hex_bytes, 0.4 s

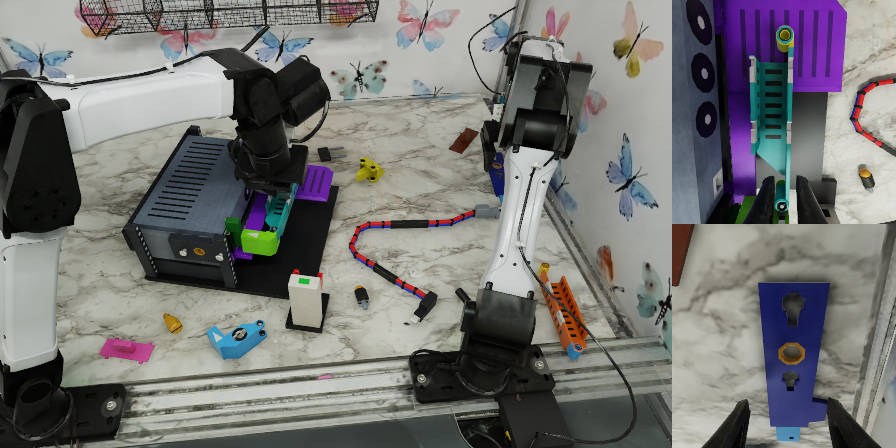R 341 651 787, 0 100 -3, 100 0 -2, 59. L -96 534 584, 3 96 29, 99 1 -13, 17. Camera 685, -1 72 69, 100 1 0

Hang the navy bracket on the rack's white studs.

80680E8917EA7EC80A603800800800800800800D0E
